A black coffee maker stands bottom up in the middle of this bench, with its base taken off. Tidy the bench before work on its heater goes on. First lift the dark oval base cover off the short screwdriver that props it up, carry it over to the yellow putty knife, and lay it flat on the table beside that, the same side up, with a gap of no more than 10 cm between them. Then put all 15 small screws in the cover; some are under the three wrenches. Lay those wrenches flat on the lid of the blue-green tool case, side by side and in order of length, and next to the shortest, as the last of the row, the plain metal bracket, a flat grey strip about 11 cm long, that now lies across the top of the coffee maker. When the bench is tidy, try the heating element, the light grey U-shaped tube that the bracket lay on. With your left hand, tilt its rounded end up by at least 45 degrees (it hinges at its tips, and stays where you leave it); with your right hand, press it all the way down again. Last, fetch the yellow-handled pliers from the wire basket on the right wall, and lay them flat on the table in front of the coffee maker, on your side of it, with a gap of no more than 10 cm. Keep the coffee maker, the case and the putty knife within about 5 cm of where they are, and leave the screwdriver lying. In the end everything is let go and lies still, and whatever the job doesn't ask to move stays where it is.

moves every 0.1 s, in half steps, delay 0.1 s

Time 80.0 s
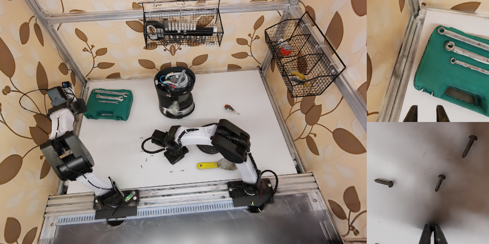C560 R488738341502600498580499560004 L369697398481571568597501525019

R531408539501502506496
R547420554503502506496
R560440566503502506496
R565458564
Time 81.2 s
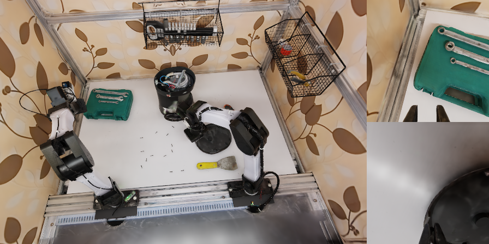C560 R514731367502600496585500552004 L369697398481571568597501525019

R540468544507492507496
R535476537507492507496
R531482537507492507497
R531484539507494507497
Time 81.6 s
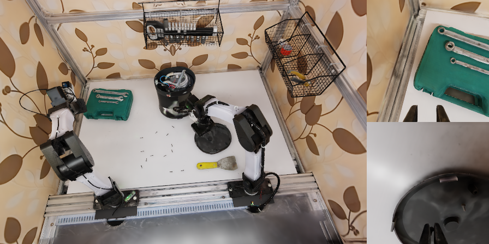C560 R521731372502600496585500553004 L369697398481571568597501525019

R523480534507496507497
R512490523508496505496
R505498514506494505496
R501504512506496505496
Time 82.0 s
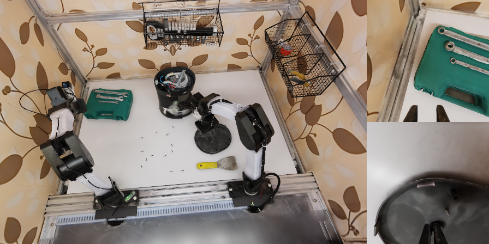C560 R524732375501600497585500552004 L369697398481571568597501525019

R501504514506496505496
R501504514506496505496
R501506514
R501508512
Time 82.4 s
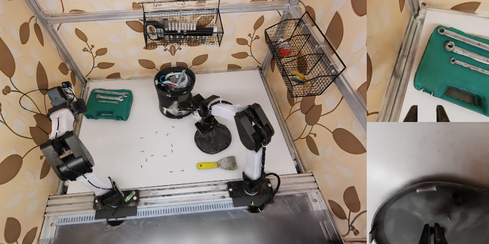C560 R524735375500600498585501553004 L369697398481571568597501525019

R501506512
R503500512502498502515
R503494512502498502515
R503492512502498502511
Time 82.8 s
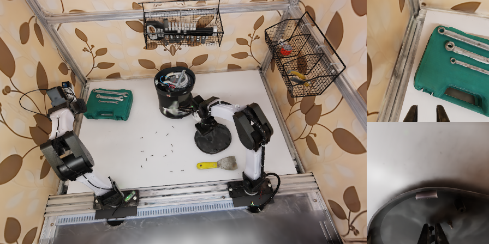C560 R524737375501600498585500553012 L369697398481571568597501525019

R501490512
R501490512
R501490510
R501490510
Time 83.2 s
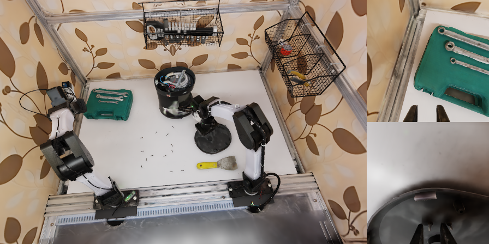C560 R525737376501600498584501554017 L369697398481571568597501525019

R499490510
R495490508
R495490506
R496494502
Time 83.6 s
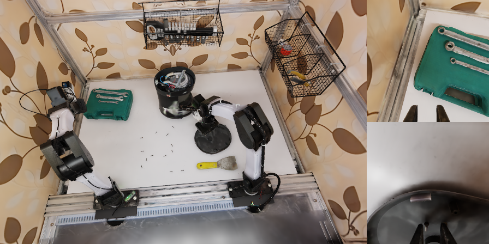C560 R525736377500600499584501554017 L369697398481571568597501525019

R498496500
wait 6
R498470500504502502508
R498442500507502507508
R481428488513504513500
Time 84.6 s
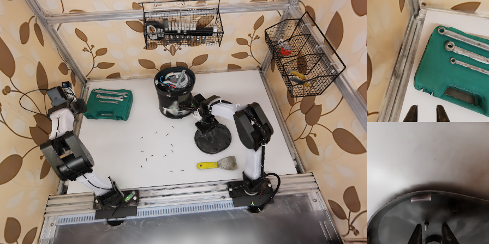C560 R524734377500600500584501554025 L369697398481571568597501525019

R466422475518504520500
R443448463516506522500
R428480451512506519500
R421508457507508515500
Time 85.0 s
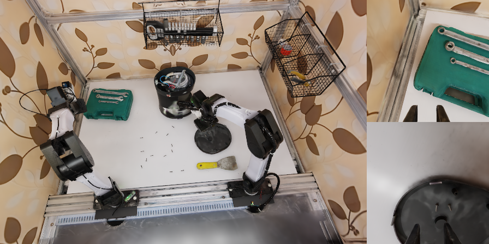C560 R519723374491599510584502555025 L369697398481571568597501525019

R419516465505510514500
R416514475505512512500
R416518479503512508500
R414522478498512502500
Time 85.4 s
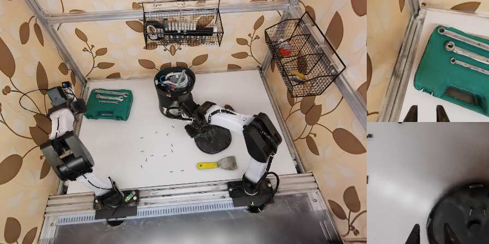C560 R507723368486598512583505555025 L369697398481571568597501525019

R411520482496514500500
R415518484494514495500
R423520481491514489500
R435526482487512483500
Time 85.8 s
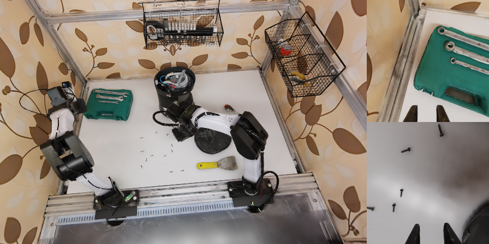C560 R491725364485598511584508553025 L369697398481571568597501525019

R445534485484512478500
R463546487482510474500
R479552488482510474500
R497546486484508478500
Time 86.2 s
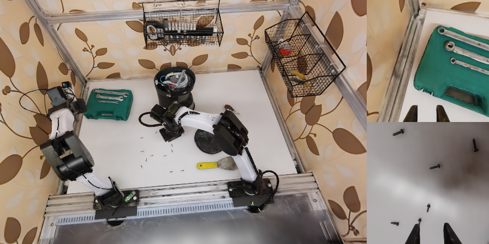C560 R479728364492600504587505550025 L369697398481571568597501525019

R507544485487506483500
R507540485491504489500
R503540488495504492500
R501536490495502493500
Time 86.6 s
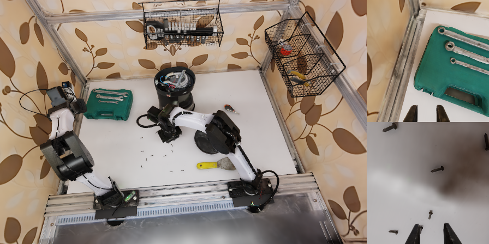C560 R479732364497600501588502548025 L369697398481571568597501525019

R501538490497502494500
R501540490496502496500
R501542490496502496500
R501542488496502496500
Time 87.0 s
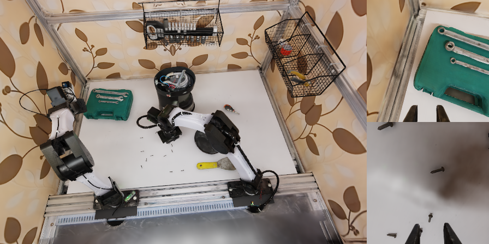C560 R479733364497600501588502548025 L369697398481571568597501525019

R503546488497502494500
R505546486497502494500
R505542488497502494500
R505538488495502493500
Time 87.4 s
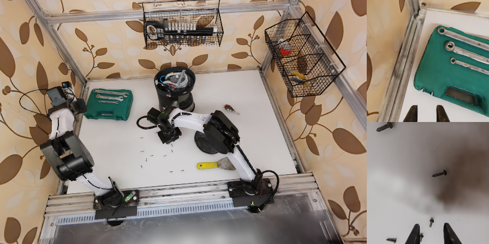C560 R479735364497600501588502548025 L369697398481571568597501525019

R505534488497502494500
R505532488497502494500
R505530490496502496500
R505530488496502496500
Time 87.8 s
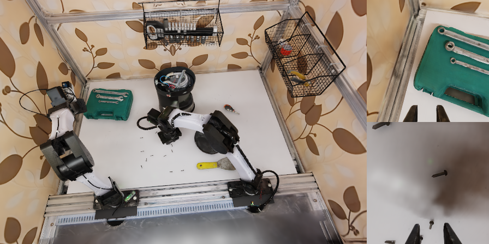C560 R479736364498600501588502548025 L369697398481571568597501525019

R505528490496502496500
R503520492
R500508496
hold
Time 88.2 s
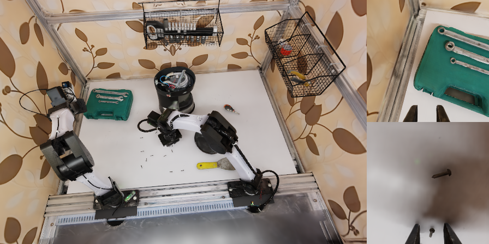C560 R479739362500600499588500547025 L369697398481571568597501525019

hold
R500500498500500500475
R500500498500500500475
R500500498500500500491
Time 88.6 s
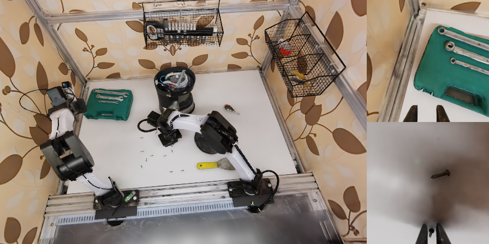C560 R479739363500600500588500547004 L369697398481571568597501525019

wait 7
R500472498
R502444498
R514422499
R526400502
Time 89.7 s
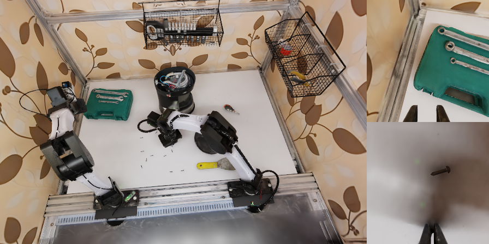C560 R480739362501600499588499547004 L369697398481571568597501525019

R552406507504498504497
R571416510503498506497
R589440510504498504497
R593462512
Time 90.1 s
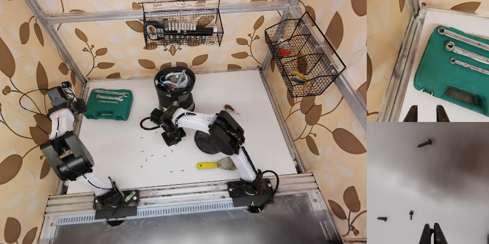C560 R489730360502600498588499547004 L369697398481571568597501525019

R587472516504496504497
R581472519505494508497
R575468533507494511497
R575466541509492511497
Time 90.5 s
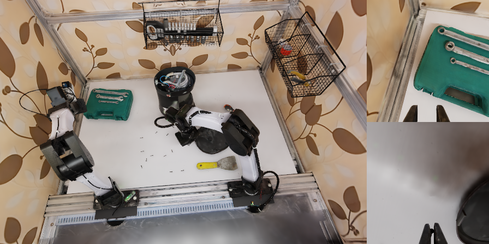C560 R505730360504600496589499546004 L369697398481571568597501525019

R570468550509492509497
R569472554509492509497
R569474558507490507497
R571474558507490507497
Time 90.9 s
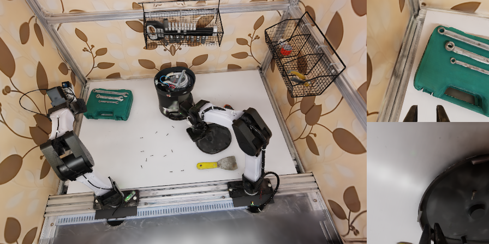C560 R516730365503600496589500546004 L369697398481571568597501525019

R546472544507490507497
R543478536508490505497
R539484534508490505497
R541488534508492505497
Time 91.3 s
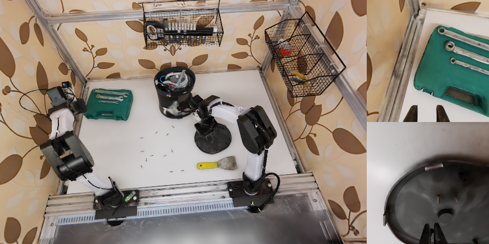C560 R525731371502600496588500548004 L369697398481571568597501525019

R533484533510494505497
R518488526510494505497
R508494521510494505497
R504498518508494505497
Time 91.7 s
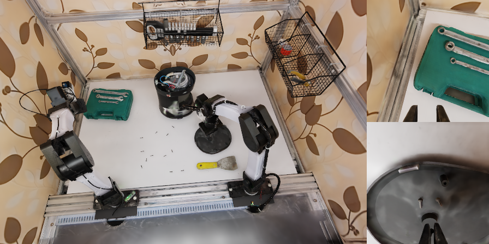C560 R529733373501600496588501548004 L369697398481571568597501525019

R504498518508496505497
R504498518508496503497
R507502517506498503497
R507504517506498503497
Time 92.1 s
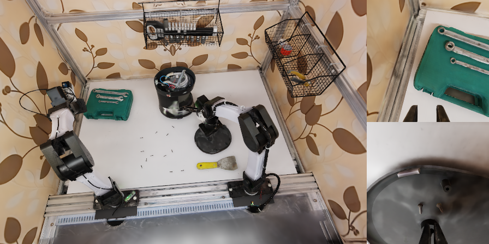C560 R529735373501600497587501550004 L369697398481571568597501525019

R507504517
R507500517504498500515
R507496517504498500515
R507494515502498500511
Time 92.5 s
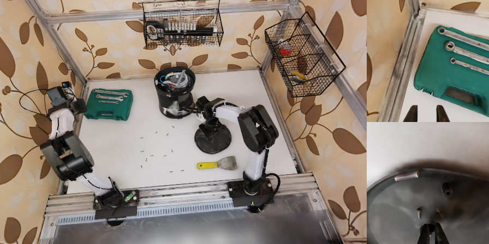C560 R529736373500600498587501550012 L369697398481571568597501525019

R507494513
R509494513
R509494513
R507494513
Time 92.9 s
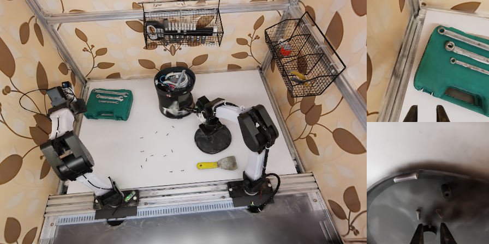C560 R530736374500600499587501550017 L369697398481571568597501525019

R501492508
R497492508
R495492506
R498496502
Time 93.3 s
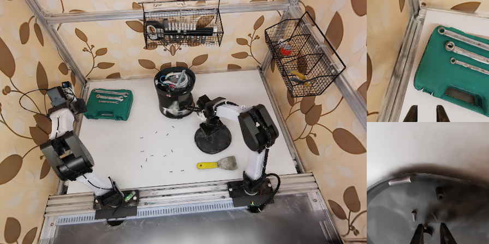C560 R529736375499600500586501551017 L369697398481571568597501525019

hold
hold
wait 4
R496470498500500500509
R494442497500500500509
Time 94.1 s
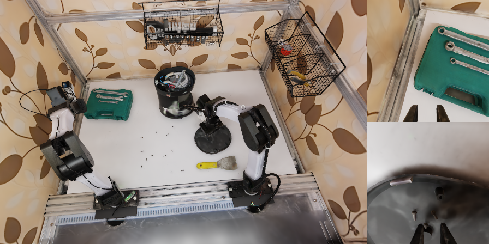C560 R530735375500600499586501551021 L369697398481571568597501525019

R471436485
R452440472
R434458452
R428470448
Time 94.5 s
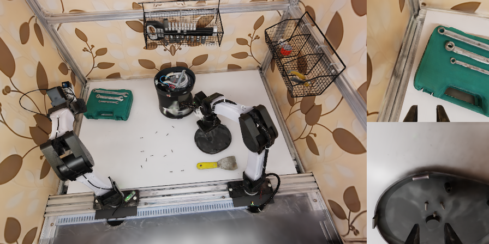C560 R523728373500600498585501553026 L369697398481571568597501525019

R428478451502506502500
R425484457504508502500
R423490461502508502500
R421498463502508500500
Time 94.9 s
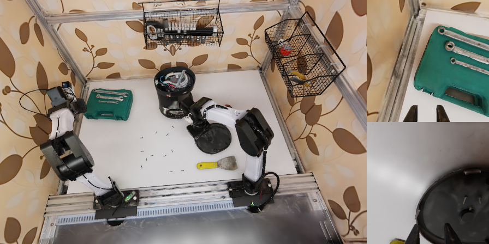C560 R510725365499600500584501555026 L369697398481571568597501525019

R421510465500508500500
R423516467498508498500
R422516471498508498500
R420516473500508500500
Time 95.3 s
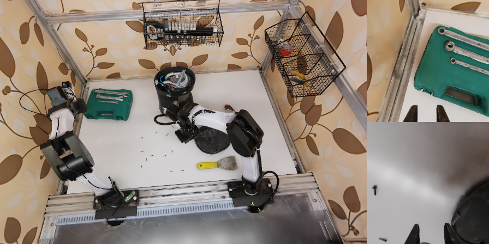C560 R497727360499600499583501555026 L369697398481571568597501525019

R424516473500508500500
R430516474500506500500
R455512484500506500500
R465518485498506498500
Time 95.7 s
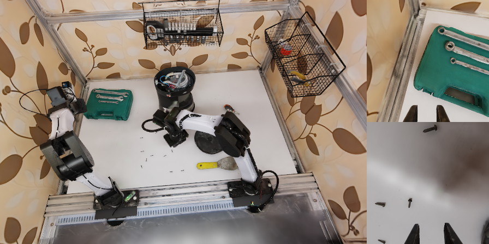C560 R486729357499600500583501555026 L369697398481571568597501525019

R469522485498506498500
R471522489
R477528488
R485528491
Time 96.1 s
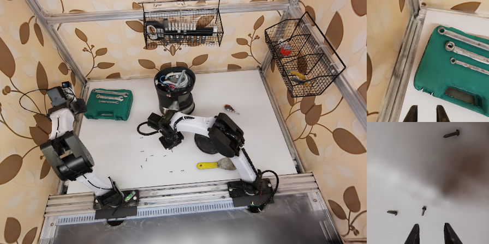C560 R482732355500600499584501554026 L369697398481571568597501525019

R484528495
R486522497
R488524495
R492526495
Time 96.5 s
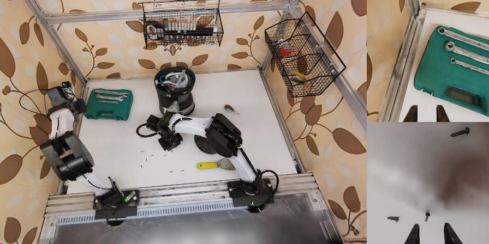C560 R481734355500600499584500554026 L369697398481571568597501525019

R494528495
R497528494
R499530492
R501532492
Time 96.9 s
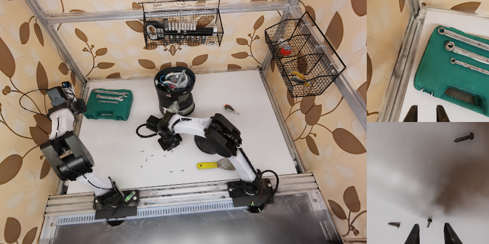C560 R480736355499600499584501554026 L369697398481571568597501525019

R501528492
R501524490
R501520492
R501518492
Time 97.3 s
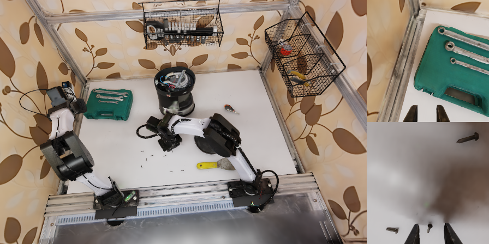C560 R480737355499600500584501554026 L369697398481571568597501525019

R503518490
R503518490
R503514492
R498508496
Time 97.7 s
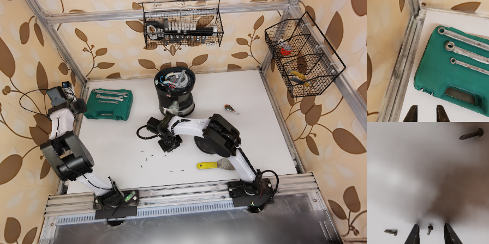C560 R480739354500600499585501553026 L369697398481571568597501525019

hold
hold
hold
R498502500500500500474
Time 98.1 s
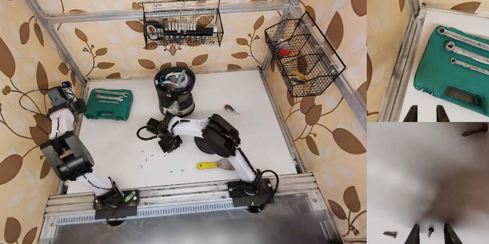C560 R480739354500600499585500553026 L369697398481571568597501525019

R498502500500500500474
R500502500500500500490
hold
hold
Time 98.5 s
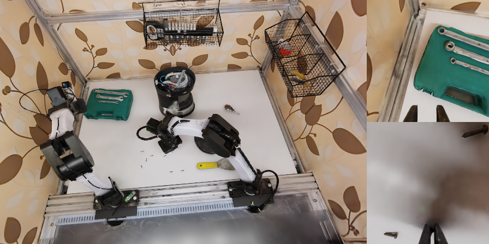C560 R480739354500600499585501553004 L369697398481571568597501525019

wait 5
R502472500
R502444498502498500496
R514422505504494504496
R523400514507490511496
R544404526511486517496
R563414536512482519496
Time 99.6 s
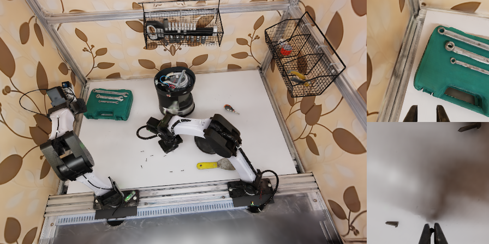C560 R481735354500600499584501555004 L369697398481571568597501525019

R580440547512482519496
R576460553514480519496
R568468552516478520496
R562464552518476522496
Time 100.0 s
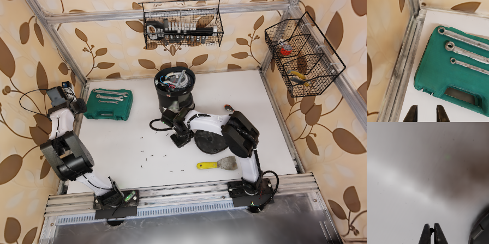C560 R498731360495600501580503559004 L369697398481571568597501525019

R558460553520476524496
R560458553522476526496
R560460553522476524496
R560462553522474524496
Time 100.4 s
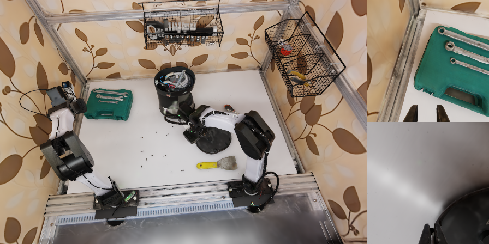C560 R510730366488599505576506565004 L369697398481571568597501525019

R533464541518478520496
R529472537519478518496
R525478534519480516496
R529480531517480516496
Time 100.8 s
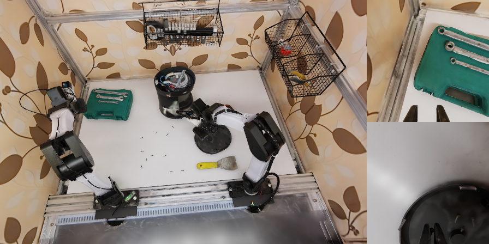C560 R517731370483598508571507570004 L369697398481571568597501525019

R519474530517486514496
R504478524517486514496
R494484518517488514496
R495490516515490513496
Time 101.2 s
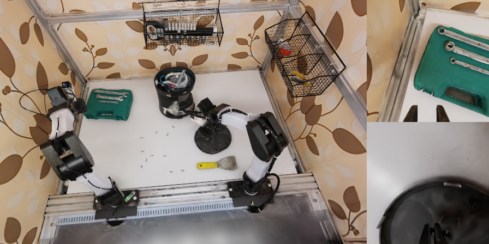C560 R522734372479597509567507574004 L369697398481571568597501525019

R493488515513492513496
R492484521513494513496
R494484522513494511496
R496488518513494511496
